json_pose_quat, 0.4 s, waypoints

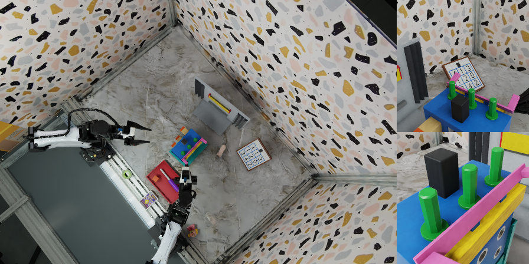R 285 -95 212, 67 71 -23, 73 -69 -2, 0. L 236 98 334, 68 -73 -6, -73 -69 0, 47. Camera 289 -169 1508, 10 12 -99, 76 -65 0
{"right": {"position": [0.285, -0.095, 0.212], "rotation": [0.253, -0.722, -0.305, -0.568], "gripper": 0.000}, "left": {"position": [0.236, 0.098, 0.334], "rotation": [0.274, 0.668, -0.287, 0.630], "gripper": 0.047}}

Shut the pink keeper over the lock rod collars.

{"right": {"position": [0.285, -0.090, 0.236], "rotation": [0.253, -0.707, -0.301, -0.588]}, "left": {"rotation": [0.273, 0.667, -0.288, 0.630], "gripper": 0.048}}
